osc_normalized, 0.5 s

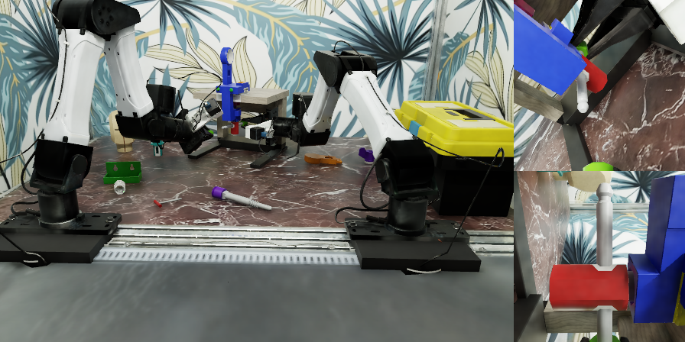R 528 6 94, 33 94 1, 0 -1 100, 17. L 420 104 88, 81 -52 -27, -55 -50 -67, 16. Camera -658 -73 354, 95 4 -32, 4 -100 0

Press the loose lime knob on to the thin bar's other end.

[0.000, 0.000, 0.000, 0.000, 0.000, 0.000, 1.00, 0.080, -0.055, -0.025, -0.004, 0.000, -0.004, 1.00]
